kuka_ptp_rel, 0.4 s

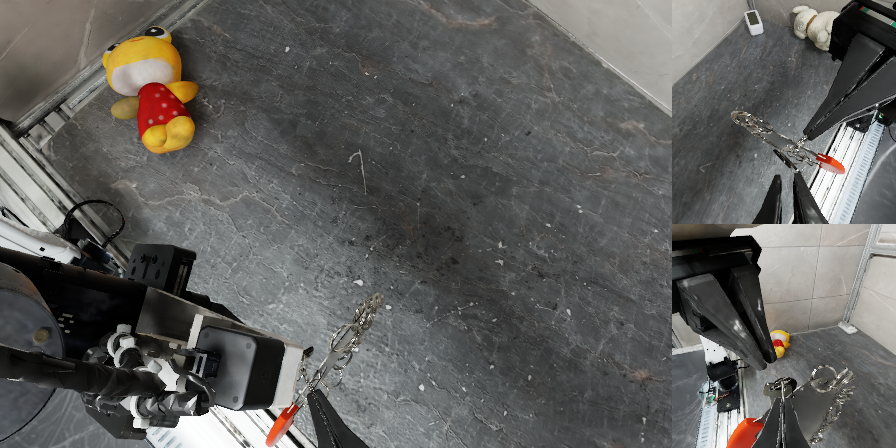R joints 62 48 56 -19 -10 -2, 120 -15 369, 29 94 -18, 95 -30 0, 1. L joints -77 68 97 -71 -17 -10, 115 42 380, 43 -62 -66, -85 -53 -6, 11. Camera 145 -2 750, 19 18 -97, 70 -71 0

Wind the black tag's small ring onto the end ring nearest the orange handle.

R: GRIP(0.0)
L: PTP_REL {A1 -0.22, A2 -0.03, A3 0.01, A4 -0.23, A5 -0.06, A6 -0.28}
L: GRIP(11.6)
